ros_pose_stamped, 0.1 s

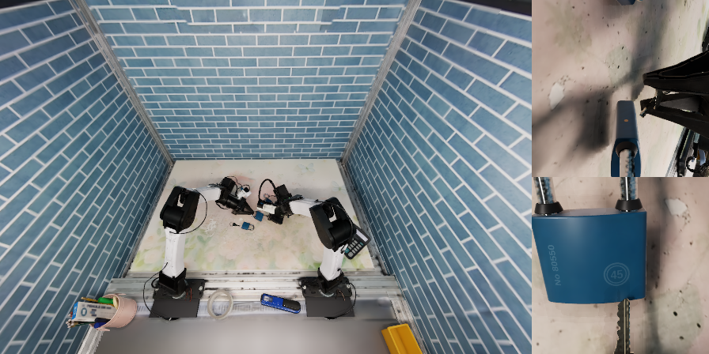R 322 -82 21, 16 46 -87, 96 -28 2, 19. L 338 18 45, -23 -84 -49, -15 -47 87, 6. Camera -139 -59 903, 64 0 -77, -1 -100 -1
right_pose: {position: {x: 0.3217, y: -0.0824, z: 0.0208}, orientation: {x: -0.774, y: -0.581, z: -0.210, w: 0.143}}
right_gripper: {position: 0.0189}
left_pose: {position: {x: 0.3379, y: 0.0178, z: 0.0449}, orientation: {x: 0.854, y: -0.127, z: -0.063, w: 0.501}}
left_gripper: {position: 0.0063}

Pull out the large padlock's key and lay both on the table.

right_pose: {position: {x: 0.3144, y: -0.0815, z: 0.0120}, orientation: {x: -0.772, y: -0.585, z: -0.195, w: 0.155}}
right_gripper: {position: 0.0146}
left_pose: {position: {x: 0.3401, y: 0.0185, z: 0.0344}, orientation: {x: 0.851, y: -0.112, z: -0.073, w: 0.508}}
left_gripper: {position: 0.0000}
